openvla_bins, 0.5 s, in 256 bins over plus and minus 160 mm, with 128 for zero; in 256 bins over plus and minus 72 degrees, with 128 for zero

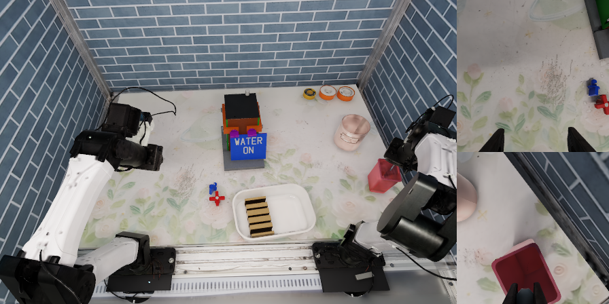R 524 28 808, 25 24 94, 82 46 -33, 13. L -226 19 749, 10 13 99, 99 11 -11, 60. Camera 836, -2 -57 -82

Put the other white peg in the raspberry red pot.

128 128 128 128 128 128 93 128 128 128 128 128 128 165
